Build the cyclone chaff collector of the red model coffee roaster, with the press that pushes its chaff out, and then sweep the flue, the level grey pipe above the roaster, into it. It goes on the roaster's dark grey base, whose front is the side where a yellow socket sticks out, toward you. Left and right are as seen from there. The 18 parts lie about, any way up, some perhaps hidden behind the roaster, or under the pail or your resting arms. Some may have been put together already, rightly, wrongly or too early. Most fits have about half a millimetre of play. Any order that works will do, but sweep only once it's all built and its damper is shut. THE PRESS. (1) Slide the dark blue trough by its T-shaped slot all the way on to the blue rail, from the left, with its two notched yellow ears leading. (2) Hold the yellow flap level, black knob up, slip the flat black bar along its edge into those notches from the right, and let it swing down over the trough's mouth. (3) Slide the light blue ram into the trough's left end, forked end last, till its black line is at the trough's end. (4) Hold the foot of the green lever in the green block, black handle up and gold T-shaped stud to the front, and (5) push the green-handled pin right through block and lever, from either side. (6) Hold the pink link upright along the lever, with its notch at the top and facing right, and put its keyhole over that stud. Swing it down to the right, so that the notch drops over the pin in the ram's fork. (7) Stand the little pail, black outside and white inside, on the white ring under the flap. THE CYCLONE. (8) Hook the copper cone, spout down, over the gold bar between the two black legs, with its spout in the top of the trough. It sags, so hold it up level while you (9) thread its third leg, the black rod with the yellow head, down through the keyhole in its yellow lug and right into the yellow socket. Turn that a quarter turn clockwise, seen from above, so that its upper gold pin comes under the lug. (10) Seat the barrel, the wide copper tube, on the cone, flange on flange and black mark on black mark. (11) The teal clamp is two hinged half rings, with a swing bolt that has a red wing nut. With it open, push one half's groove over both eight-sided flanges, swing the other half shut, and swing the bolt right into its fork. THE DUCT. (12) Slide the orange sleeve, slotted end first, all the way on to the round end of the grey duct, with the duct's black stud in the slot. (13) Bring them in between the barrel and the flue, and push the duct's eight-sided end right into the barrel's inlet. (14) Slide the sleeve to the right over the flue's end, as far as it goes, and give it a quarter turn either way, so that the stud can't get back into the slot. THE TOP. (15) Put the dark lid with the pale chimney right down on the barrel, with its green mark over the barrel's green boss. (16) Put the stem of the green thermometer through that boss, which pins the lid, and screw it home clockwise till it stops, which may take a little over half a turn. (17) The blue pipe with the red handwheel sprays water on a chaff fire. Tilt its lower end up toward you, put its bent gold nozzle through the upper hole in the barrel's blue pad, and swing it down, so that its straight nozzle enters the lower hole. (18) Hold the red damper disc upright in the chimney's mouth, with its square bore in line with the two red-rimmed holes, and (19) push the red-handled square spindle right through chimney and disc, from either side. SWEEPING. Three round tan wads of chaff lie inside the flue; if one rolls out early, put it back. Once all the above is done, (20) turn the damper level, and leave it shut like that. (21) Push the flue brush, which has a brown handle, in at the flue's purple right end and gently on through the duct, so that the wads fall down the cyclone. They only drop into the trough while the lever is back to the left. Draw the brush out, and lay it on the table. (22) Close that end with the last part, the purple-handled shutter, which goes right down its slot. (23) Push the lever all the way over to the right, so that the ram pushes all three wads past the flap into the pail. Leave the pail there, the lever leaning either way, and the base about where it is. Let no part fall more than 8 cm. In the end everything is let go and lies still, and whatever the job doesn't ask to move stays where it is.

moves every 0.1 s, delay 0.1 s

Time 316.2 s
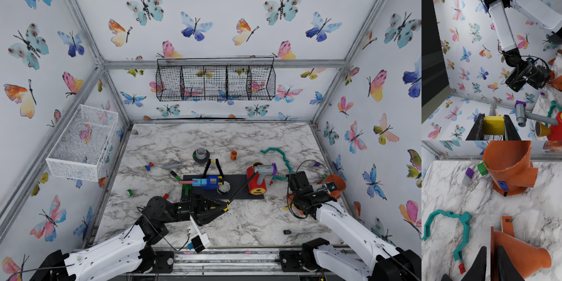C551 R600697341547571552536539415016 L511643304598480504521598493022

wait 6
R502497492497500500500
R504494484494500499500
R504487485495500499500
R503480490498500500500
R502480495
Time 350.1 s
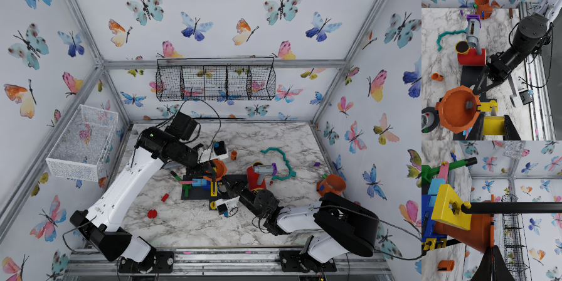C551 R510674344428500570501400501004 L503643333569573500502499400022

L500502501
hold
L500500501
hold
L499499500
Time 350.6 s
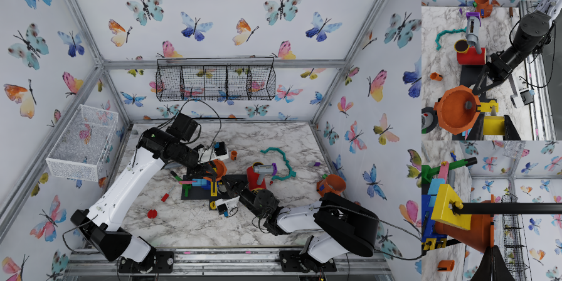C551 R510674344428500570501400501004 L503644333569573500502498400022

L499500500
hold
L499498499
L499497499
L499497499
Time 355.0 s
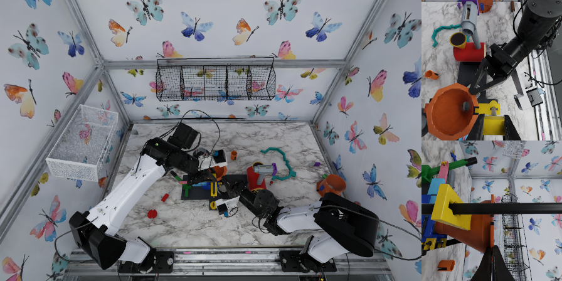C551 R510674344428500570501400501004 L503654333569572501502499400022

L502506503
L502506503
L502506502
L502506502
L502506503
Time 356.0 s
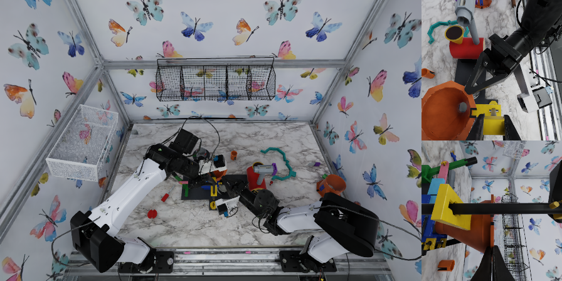C551 R510674344428500570501400501004 L503660333569572500502499400022

L502506503
L502506503
L502507503
L502507503
L502506503
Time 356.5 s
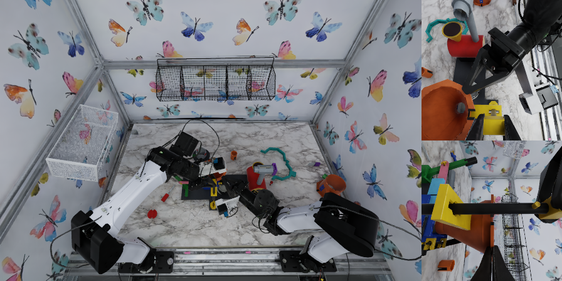C551 R510674344428500570501400501004 L503663333569572500502499400022

L502506503
L502506503
L502506503
L502506503
L502506503
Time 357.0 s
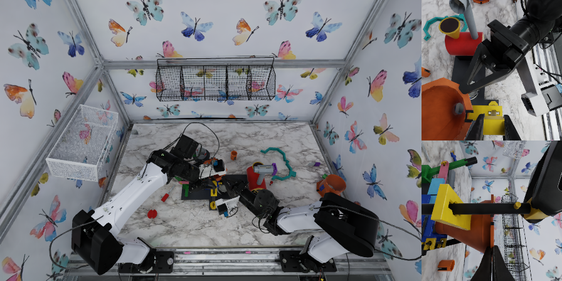C551 R510674344428500570501400501004 L503667333569572500502499400022

L502507503
L502507503
L502507503
L502506503
L502506502
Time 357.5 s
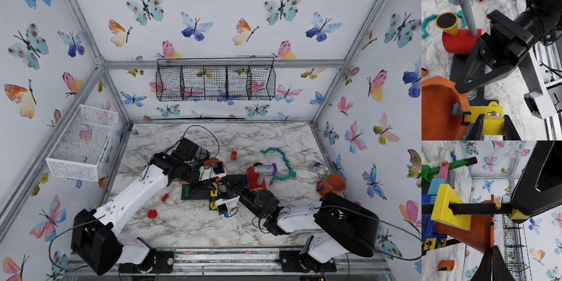C551 R510674344428500570501400501004 L503670333569572500502499400022

L501507502
L501507502501500501490
L501507501
L501508501
L501509501
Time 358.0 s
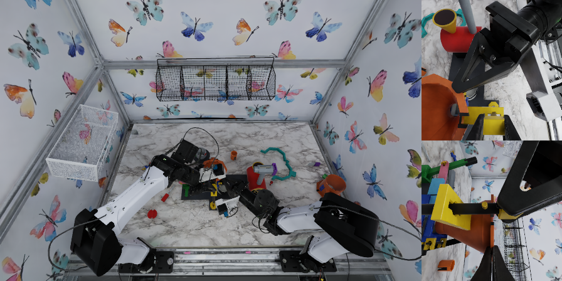C551 R510674344428500570501400501004 L503673333569572500502499400022

L501507501
L500506501
L500507500
L500506500
L500504500
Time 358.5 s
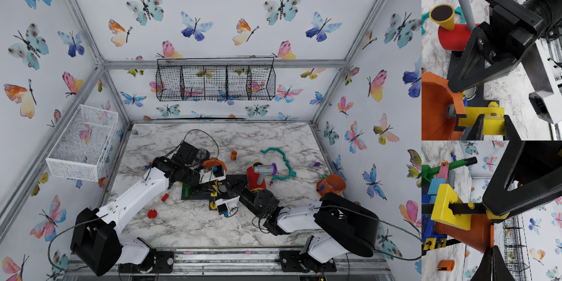C551 R510674344428500570501400501004 L503675333569572500502499400022

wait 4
L499501502
L499501502
L499501501
hold
hold
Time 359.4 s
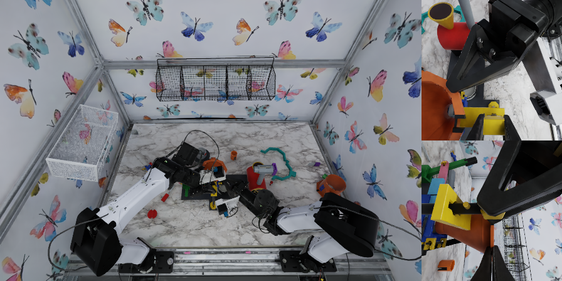C551 R510674344428500570501400501004 L503675333569573501501500400022

hold
hold
L500501500498500500490
L500502501
L500502501
L500502501
L500502500
L500502500
L500502500
L500502500
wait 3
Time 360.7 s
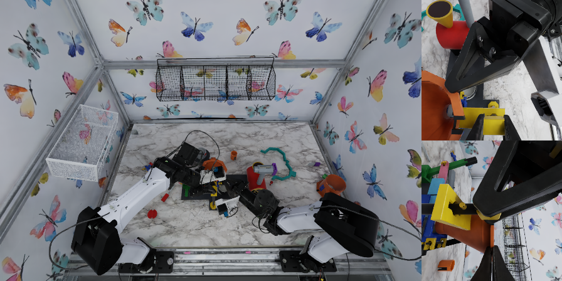C551 R510674344428500570501400501004 L503676333569573500501499400022

hold
hold
L499500500497500499490
L499500501495500498490
L499500501496500499490
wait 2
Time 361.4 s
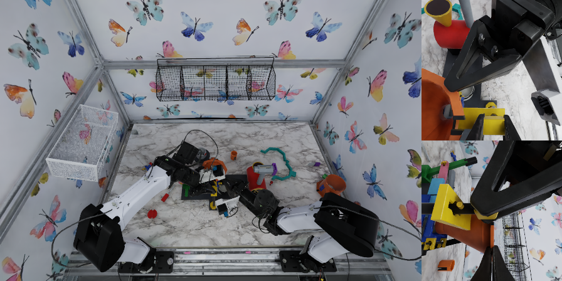C551 R510674344428500570501400501004 L503677333570572497501494400022

L499498500
L499498500
L499498500
hold
hold
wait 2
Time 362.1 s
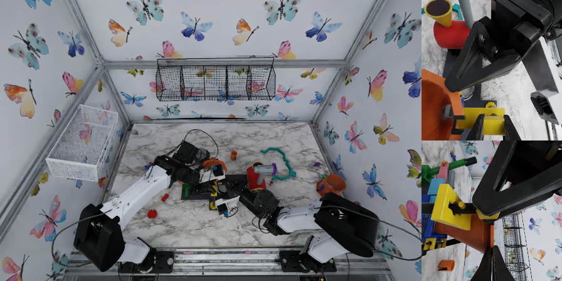C551 R510674344428500570501400501004 L503676333570572497501494400022

L500500501501500499490
L500499501
L500500501
L500501501
hold
L500502501
L500503501
L500503500
L500503500
L500503501
L500504501
L500504501
L501505501
L501504501
L501505501502500500490
L500500500500500500490
hold
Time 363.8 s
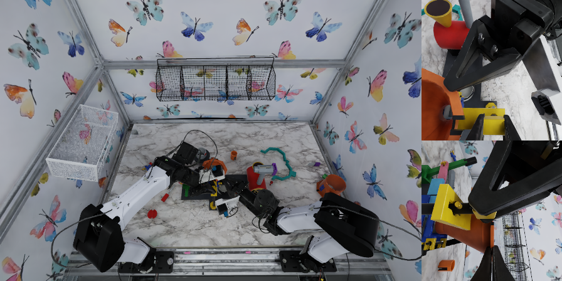C551 R510674345428500570501400501004 L503677333571571497501495400022

hold
hold
L500499499
L499498499
L500497499
L500497499
L500497499
L500497500
L500497500
L500497499
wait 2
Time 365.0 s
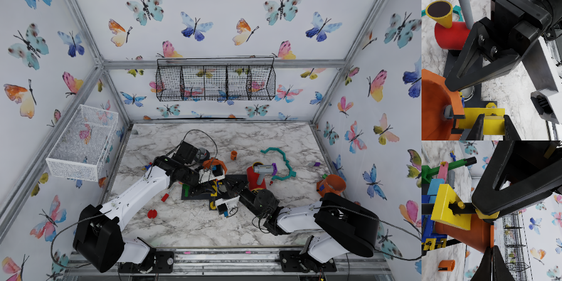C551 R510674345428500570502400502004 L503676333571571497501495400022

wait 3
L501501500
L501502500
L501503500
L501503500
L501504500
L501504500
L501505500
L501505500
L501505500
L502505500
L502506500
L502506500501501501490
L502507500
L501507501
L501507502
L500500500500500500490
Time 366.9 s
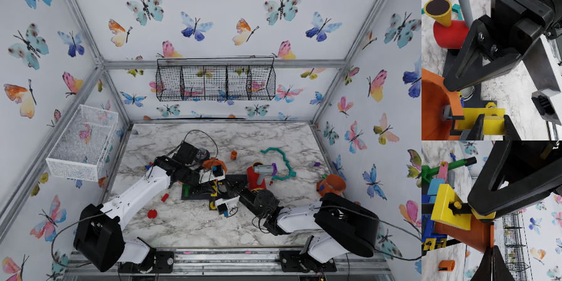C551 R510674345428500570502400502004 L503677333570571497501494400022

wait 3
L500499498
L499498497498500501490
L499498499
L499497501
L499497501
L499497501
L499497501
L499497501
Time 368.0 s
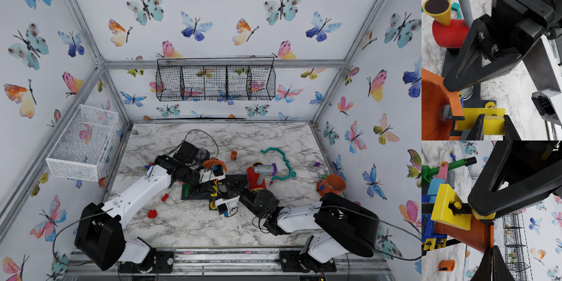C551 R510674345428500570502400502004 L503677333569572496501493400022

L499497501
L499497500
L499497500
L499497500
L499497500
L499497500
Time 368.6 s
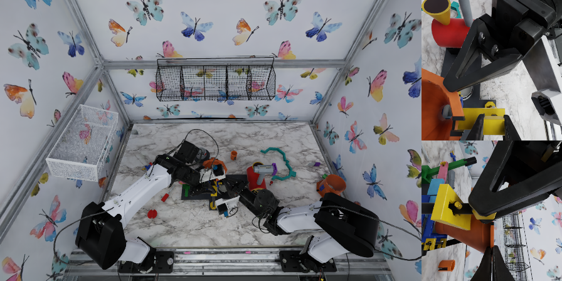C551 R510674345428500570502400502004 L503677333569572495501492400022

L499498500
hold
hold
L499499500500500498490
L499498500
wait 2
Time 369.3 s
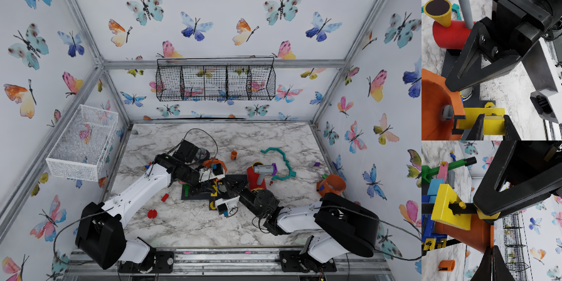C551 R510674345428500570502400502004 L503676333570571495501492400022

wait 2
L500501500
L501501501
L501502500
L501503501
L501503500
L501504500
L501504500
L501505500
L501505500
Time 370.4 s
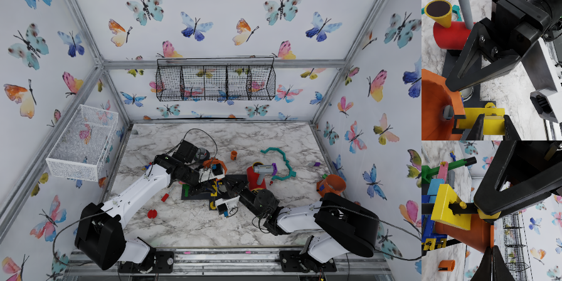C551 R510674345428500570502400502004 L503676333571571495501492400022

L501505500
L501505500
L502506500501500500490
L502506500
L502505501
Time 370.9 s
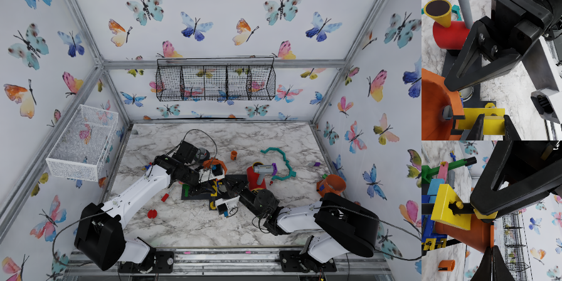C551 R510674345428500570502400502004 L503677333571570496501493400022

L502505501
L502507501
L502508500
L500500500
L500500500500500500490
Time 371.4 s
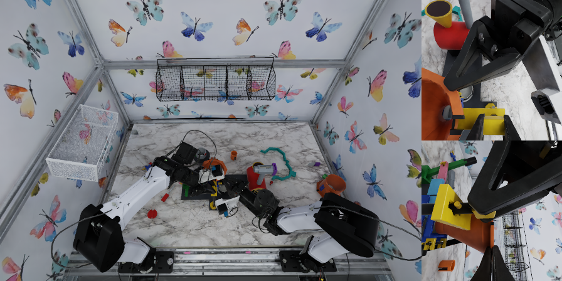C551 R510674345428500570502400502004 L503677333571570496501494400022

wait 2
L500499500
L499499500500500501490
L500498499501500502490
L502497498503501502490
L502497498503501502490
L501497498503501502490
L501497498
L501497498
L501497498
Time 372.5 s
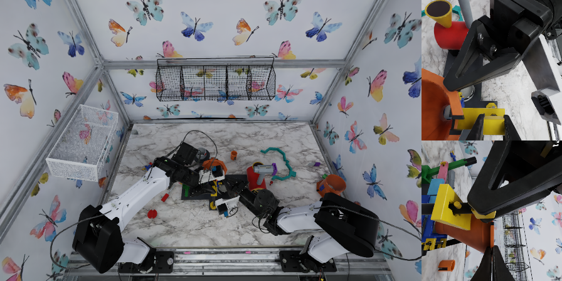C551 R510674345428500570502400502004 L503677333571571497501495400022

L501497498
L501497499
L501497499
L501497499
L501497499
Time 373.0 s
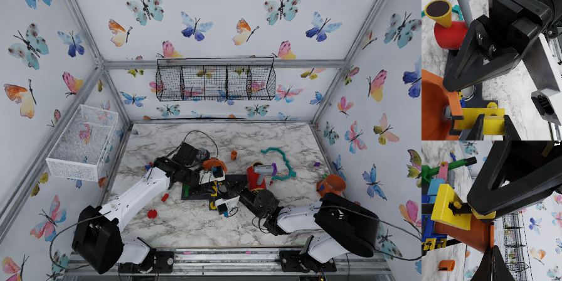C551 R510674345428500570502400502004 L503677333570572498501497400022

L501497499
L501498499
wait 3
L501499500
L500499501500500498490
L500500501
L499501501
L500502501
L500502501
L499503501
L499503501
L499503501
L500503501
L500504501
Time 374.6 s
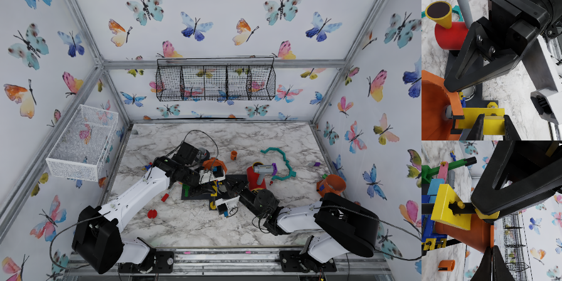C551 R510674345428500570502400502004 L503676333570572498500497400022

L500504502
L500505502
L500505502
L501507502
L501508502
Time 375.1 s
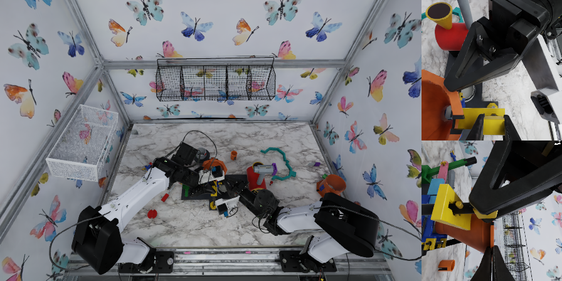C551 R510674345428500570501400502004 L503677333571570498500497400022

L501508502
L501509502
L501510501
L501512501
L501513502
